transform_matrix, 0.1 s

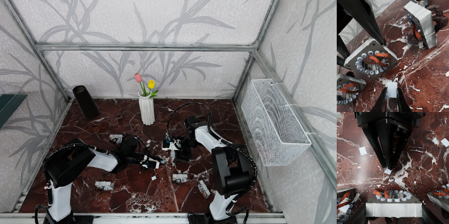R 287 -147 76, -6 54 -84, 100 9 -1, 67. L 270 -74 35, 6 -90 -42, -82 19 -53, 14. Camera -102 -110 867, 64 -1 -76, 0 -100 1
right matrix: -0.069 0.996 -0.056 0.287 0.838 0.088 0.539 -0.147 0.542 -0.010 -0.840 0.076; gripper: 0.067
left matrix: -0.564 -0.823 0.062 0.270 -0.380 0.192 -0.905 -0.074 0.733 -0.534 -0.421 0.035; gripper: 0.014

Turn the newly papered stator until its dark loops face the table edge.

right gripper: 0.057
left matrix: -0.637 -0.766 0.088 0.282 -0.321 0.159 -0.934 -0.087 0.701 -0.623 -0.347 0.055; gripper: 0.013
